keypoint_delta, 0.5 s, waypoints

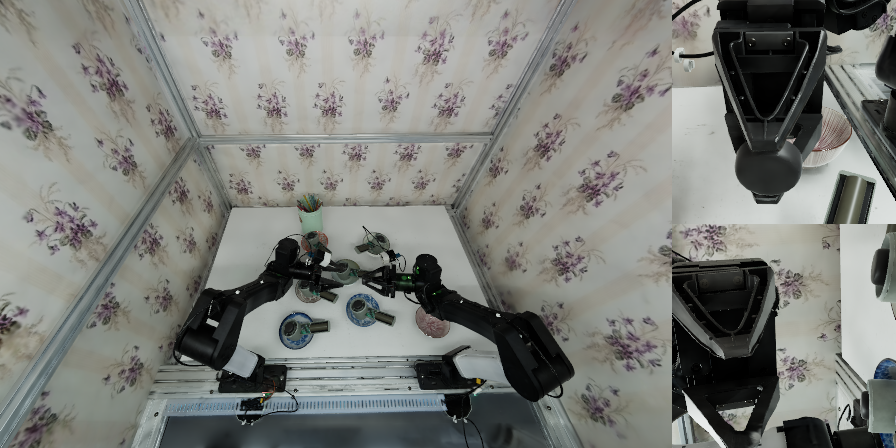R 102 698 363, -98 14 14, 13 99 -6, 31. L 17 686 366, 99 9 -12, -11 -2 -99, 49. Camera 896, 0 76 65, 100 -1 0

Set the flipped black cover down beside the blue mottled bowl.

R498493500503525495494464500 L500500500499500495500500504
